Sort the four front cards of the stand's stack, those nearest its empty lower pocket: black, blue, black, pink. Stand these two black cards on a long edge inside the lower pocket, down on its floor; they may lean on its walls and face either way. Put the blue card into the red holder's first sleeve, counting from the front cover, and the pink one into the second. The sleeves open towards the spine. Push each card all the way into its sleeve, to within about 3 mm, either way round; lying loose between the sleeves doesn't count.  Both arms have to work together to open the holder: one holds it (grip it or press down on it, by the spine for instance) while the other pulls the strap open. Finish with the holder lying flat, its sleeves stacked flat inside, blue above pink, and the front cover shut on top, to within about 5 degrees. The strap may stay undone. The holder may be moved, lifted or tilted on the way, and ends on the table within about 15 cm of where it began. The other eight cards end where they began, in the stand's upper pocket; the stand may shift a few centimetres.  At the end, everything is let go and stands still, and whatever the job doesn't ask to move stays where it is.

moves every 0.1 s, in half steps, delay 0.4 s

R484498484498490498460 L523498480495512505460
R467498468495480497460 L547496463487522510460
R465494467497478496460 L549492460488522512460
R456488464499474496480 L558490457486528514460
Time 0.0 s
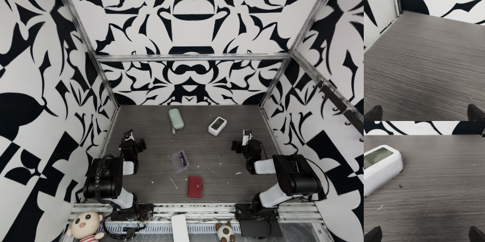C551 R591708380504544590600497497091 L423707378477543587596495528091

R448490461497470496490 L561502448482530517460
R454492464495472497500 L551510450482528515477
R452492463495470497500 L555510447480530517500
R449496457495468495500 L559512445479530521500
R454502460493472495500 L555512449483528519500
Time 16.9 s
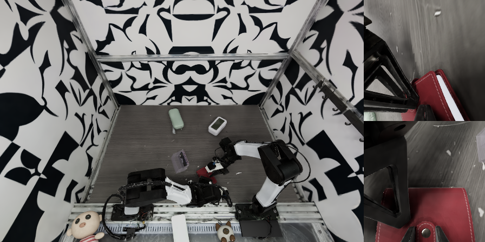C551 R537718328434568466455500589021 L537718322542563565491574434000

L483516494499500508500
L485514496499500508500
L485514496497500508500
L487514496497500508500
L487514496497500508500
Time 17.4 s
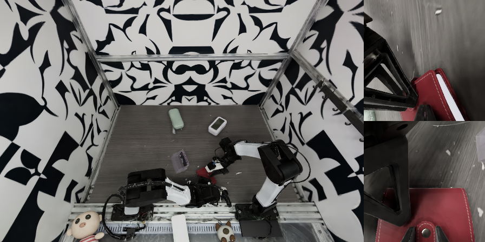C551 R537718328434568466455500589021 L537718322543562566492575434000

L489514496499500508500
L490512498499502508500
L492512497499502508500
L492512497497502507500
L492512497497502507500
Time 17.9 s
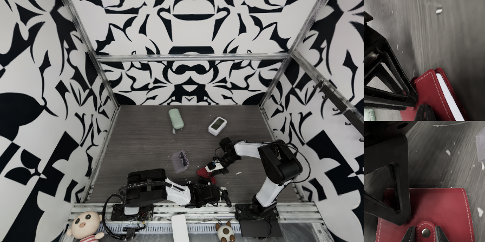C551 R537718328434568466455500589021 L536718322543562566493575434000

R502494500 L492512497499502506500
R504488499 L490510499499500506500
R506484501 L490510499499500506500
R508480501 L492510499499502506500
R508482501 L492510499499502506500
R506486499 L492512499497502507500
R506488499 L492512499497502507500
R506488499 L492512499497502507500
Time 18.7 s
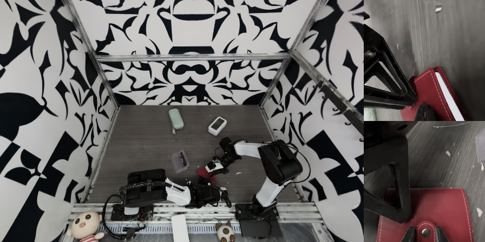C551 R537718328434567466454500589021 L536718322542562567493575435000

R506488499 L493512497497502507500
R506488499 L494512499497502507500
R506490499 L494512499497502507500
R504494499 L493514497495502507500
L495516497495504507500
L495516497495504507500
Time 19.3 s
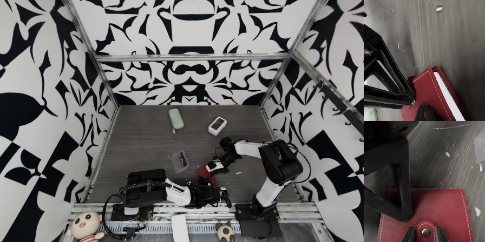C551 R537717329434567466454500589021 L536718322542561567493576435000

L495516497495504507500
L495516497495504507500
R502502500500500498518 L495516497495504507500
R502502500500500498518 L495516497495504507500
R500504500502500498512 L496514499495502505500
R497508505 L500510500
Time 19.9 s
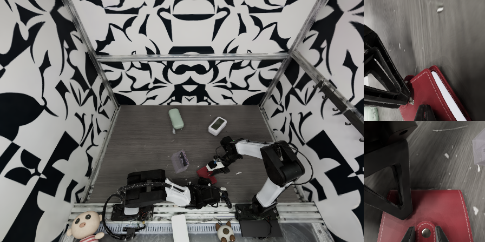C551 R537716329434567466455500589021 L536717322542561568493577436000

R497508505 L500508500
R497508505 L500508500
R497480505 L502484500
R498452502 L504460501
R496452501491512495500 L504440501
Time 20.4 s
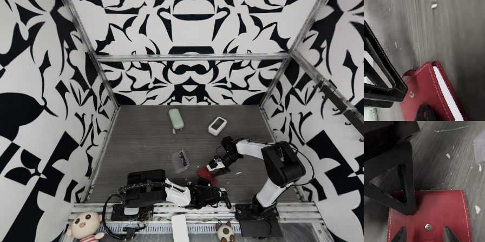C551 R538715328434567466455502589038 L535718321541562567491576435000

R493466497480524489500 L508424503
R494490487469534480500 L522422509502500488500
R491500483462540477500 L538420513505498477500
R492500485464542477500 L537428515504496475500
R492502489464544477500 L530434514503494477500
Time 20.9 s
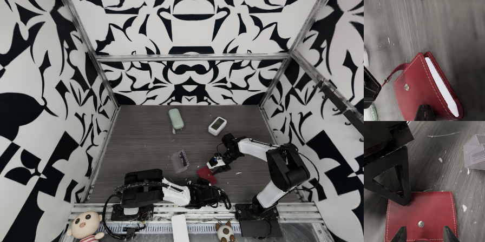C551 R537709330434568469458499591038 L532719320536568564483572433000

R493504493466546477500 L524434513503494477500
R491506495466546477500 L520436513503492479500
R491506495466546477500 L516440512503492479500
R491504495467546479500 L512448512501490482500
R491504495468546478500 L510452511502490484500
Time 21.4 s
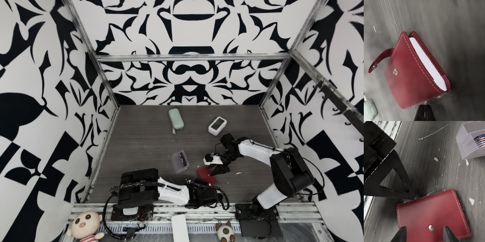C551 R536708328436571471481522596038 L526719319529573562475568431000

R491504495468546478500 L506456511502490486500
R492504497468544476500 L506458511502490486500
R492504497468544478500 L506458511502492486500
R494504501477532483500 L516456512503492481500
R492500503482530487500 L520458513503492479500
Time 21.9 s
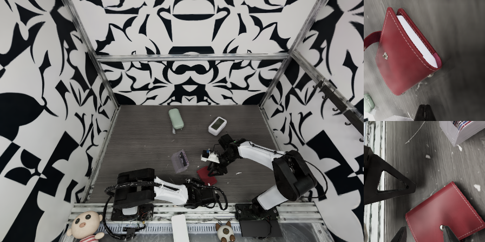C551 R535708327438574473511542590038 L520719318521577561472564429000

R492498503486526488500 L524458513505494479500
R490496503486524490500 L524458515505494479500
R491496505491520491500 L526458514505494477500
R489496506486526488500 L535456515506494475500
R487494506482532485500 L541454516506494473500
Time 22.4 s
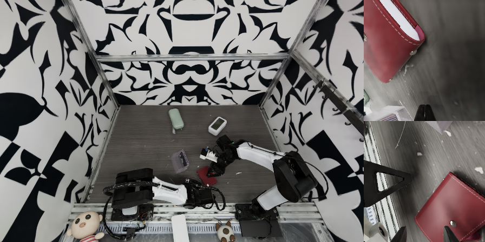C551 R534709326442577473536554576038 L514721317513579559469560426000

R484492504477538483500 L545452518506496471500
R484492504475542481500 L547452517508496471500
R486494504473544480500 L549452517508496471500
R488496504472544478500 L549452517508496471500
R491496505482532485500 L547456517508496473500
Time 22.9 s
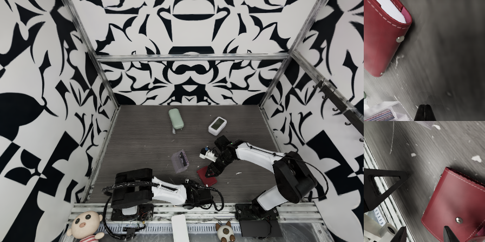C551 R533709325445579474552558563038 L511721317510580559468558425000

R493500505488520490500 L543464516507498477500
R497502505495510495500 L534474511505498481500
R495502505 L523484507504500489500
R495502505 L513490504503500493500
R495502505 L506496501
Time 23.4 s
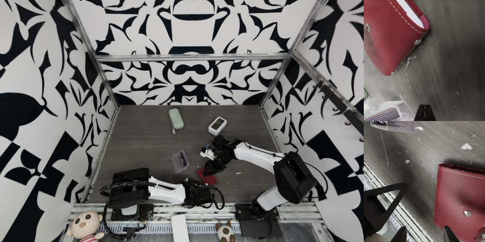C551 R531708325447581474571559539038 L514718317514579560472561426000

R495500505
R497500505
R497502505
R498504502
hold
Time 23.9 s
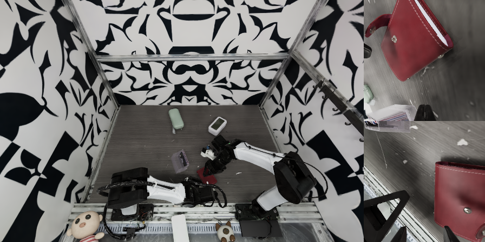C551 R531708324448582474573558535038 L517715319519576562478564427000

hold
hold
hold
R498522502 L507512505
R496542503 L516522510
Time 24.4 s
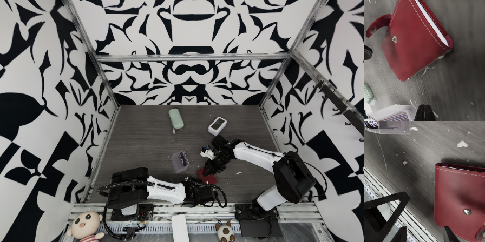C551 R531708325449582474574558536038 L518715319519576562478565427000

R509546505 L524532515
R521538505 L527540518
R534518513 L524538515
R545504520 L522532511
R551506517 L522524509
R550510511498494498500 L520518509
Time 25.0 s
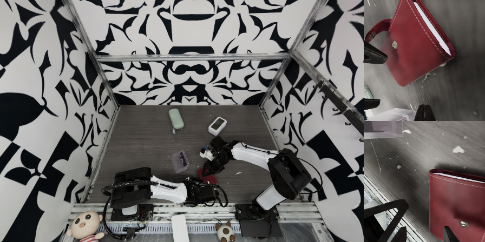C551 R531712326449582474574558536038 L520717320519576562478565427000

R537508505496494499500 L515516508
R528512498496494499500 L509516505
R519514495 L502518502
R518518495 L500518502497502505500
R515516494 L500518502497502505500
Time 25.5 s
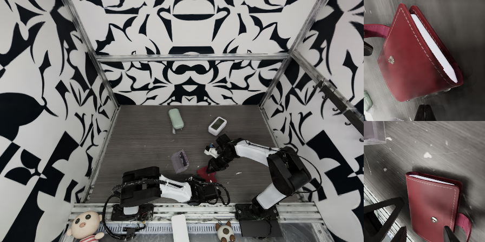C551 R538714331448582476574557536038 L523720322520576563478566428000

R511516492 L500518500
R509518491 L500516500
R506524489 L502508498
R506526487
R506520487
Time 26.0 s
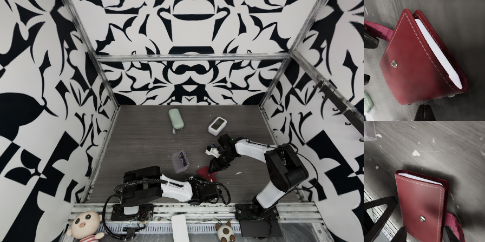C551 R540716332449582475573557537038 L524721323520576563478566428000

R506514489
R508508489
R508508487
R508508485
R508508485
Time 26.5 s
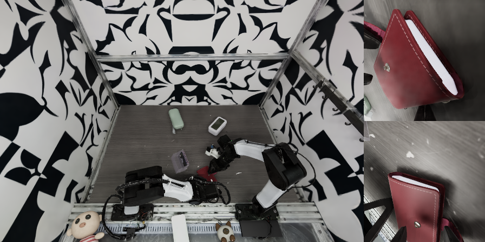C551 R540719332449582475573557538038 L524722323519577561477564427000

R506506489
R505504493
R503502495
R501500496
hold
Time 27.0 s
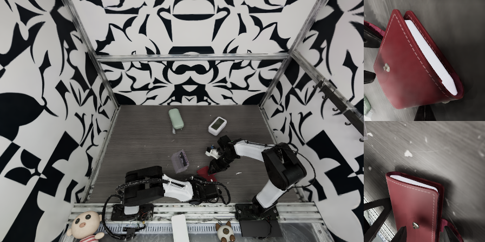C551 R540720331449582475573557538038 L524722323519577561477564427000

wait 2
R498498498
R495498495
R491498491
R484498490
R481490493
R479480495
R479468497
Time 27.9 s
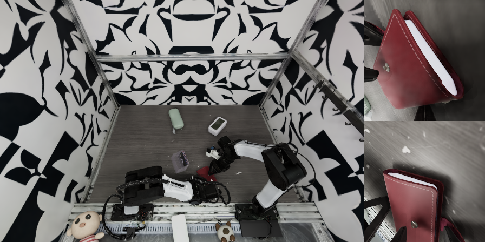C551 R541720330449582474573557537038 L524722323519577561477564427000

R478456499503502504500
R473444498501502508500
R467436495500502512500
R456436488496502517500
R447436484495502519500
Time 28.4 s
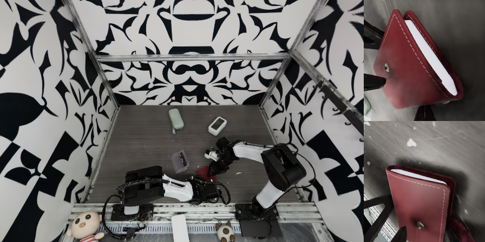C551 R539720328450582472574557536038 L524722323519577561477564427000

R441442481493502521500
R441448481493502523500
R454458489495504521500
R465466499498504516500
R477472505502504512500
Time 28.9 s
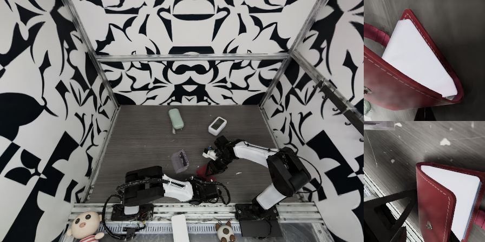C551 R534712325446579470571561535038 L524722322519577561476564427000

R489464510507502505500
R500452514510500499500
R507440519511500494500
R513436522515500492500
R514454512511500492500
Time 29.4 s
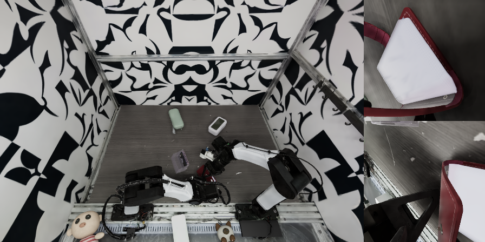C551 R529709322442574467568567531038 L524722322519577561476564427000

R513472506507500495500
R509484505506500497500
R503486508508500499500
R499486510508500501500
R498484512508500501500
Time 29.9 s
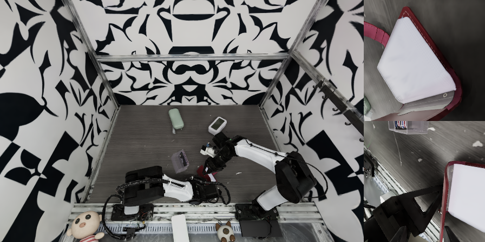C551 R530702324444577470569564534038 L524722323519577561477564427000

R498484510508500501500
R497488508506500501500
R499494504
hold
hold
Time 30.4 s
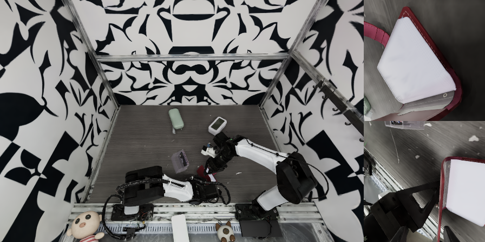C551 R531701324445578470570562534038 L524722323519577561477564427000

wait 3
R522504513502500498500
R549508527503502493500
R553524531505502491500 L485488494
R546540522503498492500 L472474486498500500500
R523566503499494492496 L474450490492504503500
R509584493497496494500 L477432493485508506500
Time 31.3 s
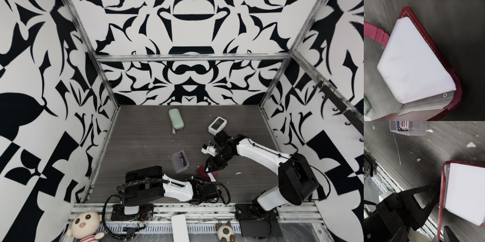C551 R532700326445579473570561536038 L524722323519577561477564427000

R505590491497498496478 L485428496479512511500
R500580498500498498480 L492426497478514513500
R495568505502500502484 L495432495476516516500
R494560503502500502494 L495440493474518518500
R496556499 L512460502480516517500
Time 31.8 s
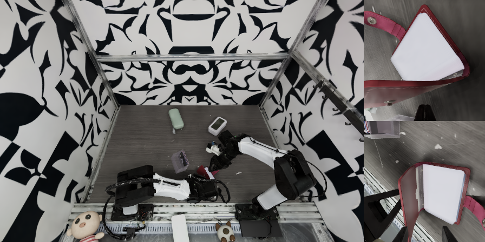C551 R539707329448581474573558536030 L523714323521578559477563426000

R497552496 L530476512484512515500
R497540496 L543498516488510514500
R499528494 L547516517490508514500
R499520492 L523540507492508513500
R501518490 L506554497493508509500
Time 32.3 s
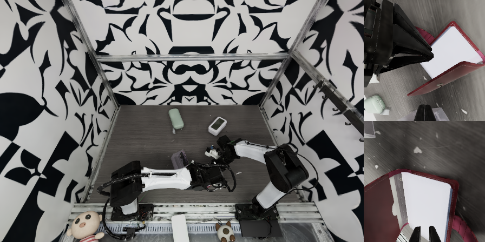C551 R539718330448582474573558536009 L529699326522583551473555421000

R502518488 L482554485493504507500
R502514488493500497500 L469550480495502505500
R502510490 L455538472495498505500
R502510490 L449520467494496501500
R502510490 L427522458491492505500
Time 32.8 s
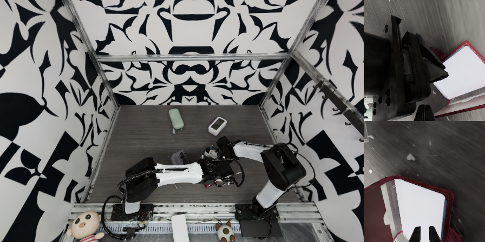C551 R538721331448582476573558537009 L537702330520585548469552421000

R502510490 L412532452490488512500
R502510490 L412548450488486514500
R505510491 L418552451490486512500
R505510491 L434548461493486505500
R507508491 L449540471494486501500
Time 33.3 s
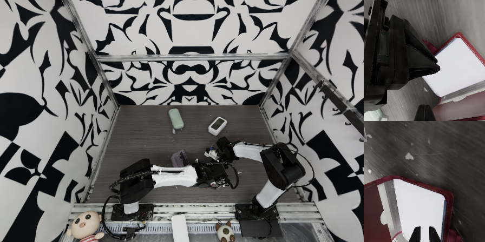C551 R538721331447581475573558536009 L530705328521585549473553419000

R507508493 L469526480498490498500
R507510493 L482522485499492496500
R507510493 L486522486
R507508493 L484526486
R507508493 L484526486498498502500
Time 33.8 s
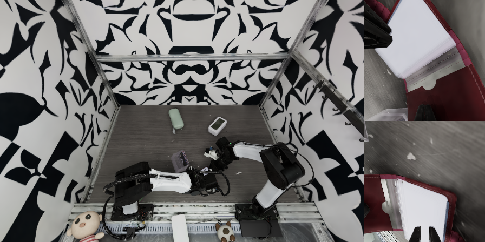C551 R538721330447581475572559536009 L517716321510588546477547415000

R507510493 L486526488
R507510493 L486528488
R507508495 L484532488
R509510493 L482534488499502506500
R509508493 L482528488499502506500
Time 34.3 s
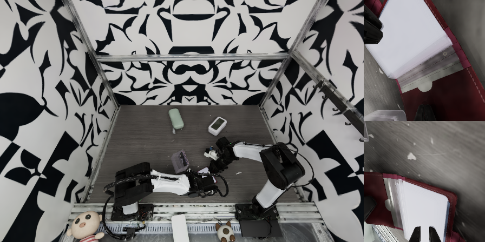C551 R538721330447581475572559536009 L517719321511588546482548414000

R507510495 L484522488499502506500
R507510495 L484516488499502506500
R507508495 L484516488499502506500
R507508495 L482516488499502506500
R507508495 L482516488497502507500
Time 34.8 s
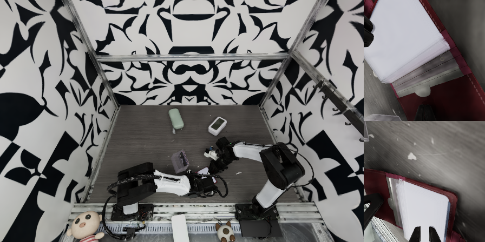C551 R537721330446581475572559536009 L517722321512588546483548414000

R507510495 L482514490497502507500
R507510495 L487510492497502507500
R507510495 L487510492497502507500
R509510495 L487510492497502505500
R509508495 L487510492497502505500
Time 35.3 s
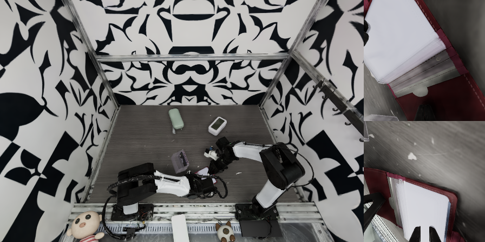C551 R537721330446580475572559536009 L516722320512588547482548414000

R509510493 L487508494495500505500
R509510495 L487508494495500505500
R507510495 L487508494495500507500
R509510495 L489486496495500505500
R509508495 L489466496495500505500
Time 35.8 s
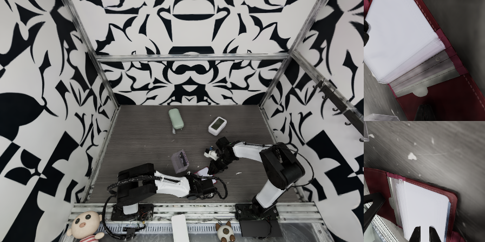C551 R537721330446580475572559536009 L516722320512587548482550415000

R507488495 L491450495495500505500
R506468497 L495434497
R506450497 L508440503
R504436499 L515448504501500492500
R501438506 L515450504493488483500
R497452508507500503500 L515444504486476474500
R499448506505500503530 L511438508481466464500
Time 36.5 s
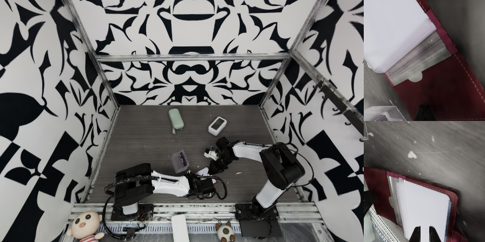C551 R538721329448581473573559536009 L513720319507589546479546414000

R497438508505500503530 L504438514478462459500
R485428520507500503516 L494450515476460459500
R474426528509500505500 L486462512474460461500
R464438532508502501500 L477476507472460464500
R462448530506504499500 L477480509472460464500
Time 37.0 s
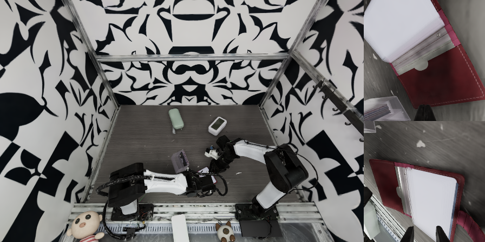C551 R539716328450582471574558534030 L512715318509591540490541409000

R460458532507506493500 L481478511474460461500
R461466536506508489500 L488476512476462459500
R461470538506510487500 L492474513477462457500
R461470540508512485500 L494474517477462457500
R462470542508512485500 L497472519479462457500
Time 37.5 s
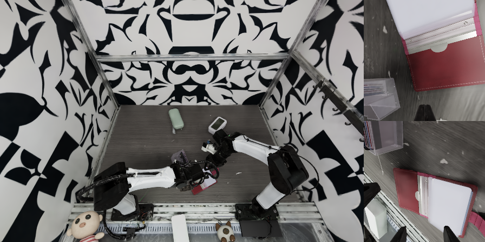C551 R533707333450583474574556538038 L505712320516594529522525406000

R461470540510512484500 L497472521479462457500
R462472542510512484500 L497470523479462457500
R463472540510512484500 L498470525479464457500
R464472542510512484500 L498468527481464456500
R466472541510512484500 L498468527481464456500
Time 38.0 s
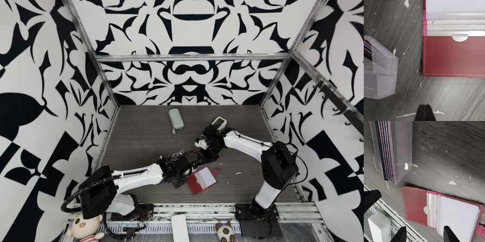C551 R524704339457588478579548537038 L497712322525595520549505413000

R466470541510512484500 L498468529481466456500
R465470539508512485500 L498466531481466456500
R467470537508512485500 L499466533483466456500
R469472537508512485500 L499466533483466456500
R483476525506510487500 L499464533485466456500
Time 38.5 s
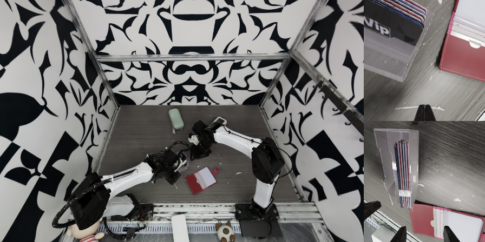C551 R515702345465592484585538536038 L491712325538591514570482431000

R496478517505508491500 L497464537486466458500
R507480509503506495500 L497462537488468457500
R507480509 L498462541488468457500
R503480510 L496462541488468459500
R501478510 L496462543488466459500
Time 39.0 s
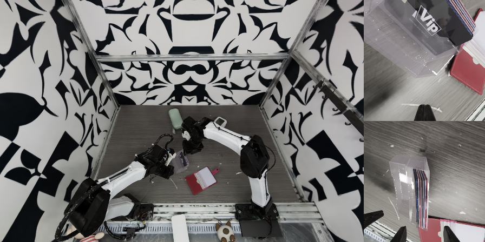C551 R507700351473596489589529534038 L485712329551585512580458457000

R499478510 L499464545486466460500
R499482508 L501468544486466460500
R499488504 L506470538493478469500
R500492502 L515468536496480470500
R500492500 L522466537498480472500
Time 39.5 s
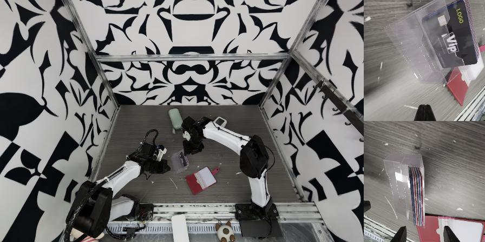C551 R508700351475596489591527532038 L481711334563576515578439485000

R500492500 L520468539498478472500
R500492500 L520468538498480474500
R500492500 L522468537498480476500
R500492500 L522468537501480478500
R500492500 L523468535501482478500
